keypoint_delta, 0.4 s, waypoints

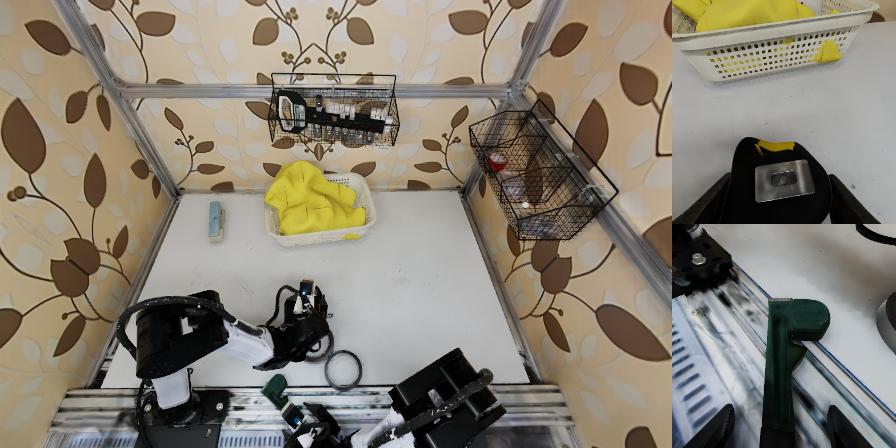R -91 835 96, -63 56 54, 64 -3 77, 64. L -74 797 384, 12 39 91, 99 4 -15, 64. Camera 859, 0 77 63, 100 0 0

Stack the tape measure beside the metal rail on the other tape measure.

R500502499503497505497498498 L500504503464500504543505492
